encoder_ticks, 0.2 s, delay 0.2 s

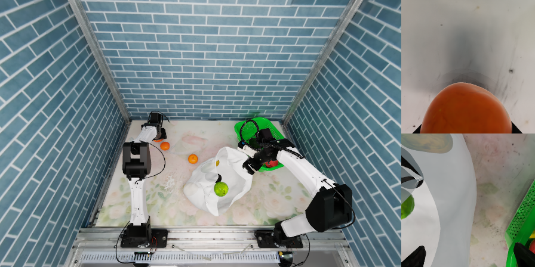R joints 15 88 73 -59 -10 -31, 309 -191 144, 21 25 -94, 73 -68 -2, 94. L joints 1 134 108 -36 -8 -13, 561 331 40, 46 14 -88, 27 -96 -1, 65. Camera -111 74 889, 64 -2 -77, 0 -100 2
2219,3044,2877,1375,1929,1698,94,2055,3571,3273,1638,1962,1901,65

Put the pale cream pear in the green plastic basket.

2486,3105,2903,1424,1953,1759,94,2055,3571,3273,1637,1962,1901,24
